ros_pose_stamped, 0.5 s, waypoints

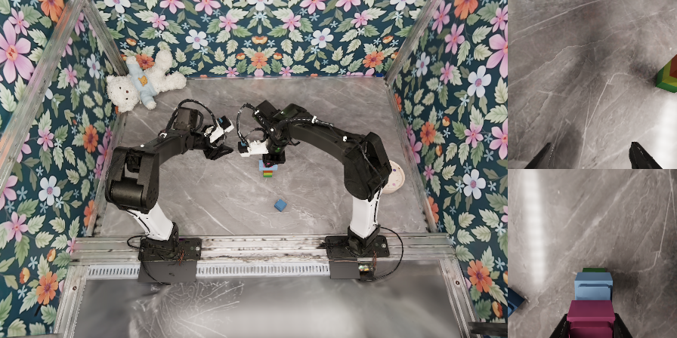R 273 -19 102, -2 22 -98, 100 2 -1, 31. L 352 125 87, 29 -72 -64, -92 -38 2, 60. Camera -197 32 959, 46 0 -89, -2 -100 0
right_pose: {position: {x: 0.2728, y: -0.0186, z: 0.1023}, orientation: {x: -0.696, y: -0.710, z: -0.072, w: 0.082}}
right_gripper: {position: 0.0306}
left_pose: {position: {x: 0.3524, y: 0.1249, z: 0.0874}, orientation: {x: 0.755, y: -0.499, z: 0.350, w: 0.243}}
left_gripper: {position: 0.0601}

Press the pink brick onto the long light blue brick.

right_pose: {position: {x: 0.2720, y: -0.0160, z: 0.1122}, orientation: {x: -0.695, y: -0.710, z: -0.080, w: 0.081}}
right_gripper: {position: 0.0000}
left_pose: {position: {x: 0.3518, y: 0.1251, z: 0.0878}, orientation: {x: 0.753, y: -0.502, z: 0.352, w: 0.241}}
left_gripper: {position: 0.0611}
